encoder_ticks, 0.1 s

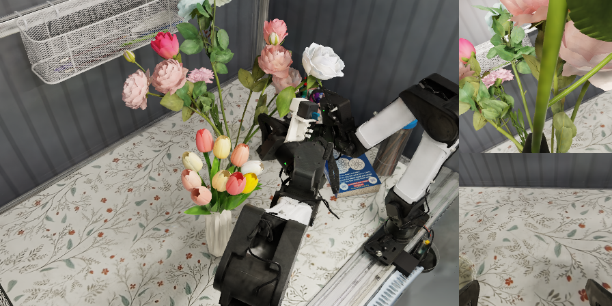R joints -7 88 24 40 -23 -2, 387 -280 109, 88 30 -37, 27 -95 -14, 93. L joints -69 116 74 59 -53 37, 317 -135 295, 95 -25 17, -16 -90 -40, 1. Camera -115 385 891, 50 -48 -72, -69 -72 0
1970,3044,2326,2498,1786,2030,93,1267,3369,2886,2715,1445,2474,1

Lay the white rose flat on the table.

1970,3044,2326,2498,1786,2030,93,1246,3312,2950,2578,1403,2461,0
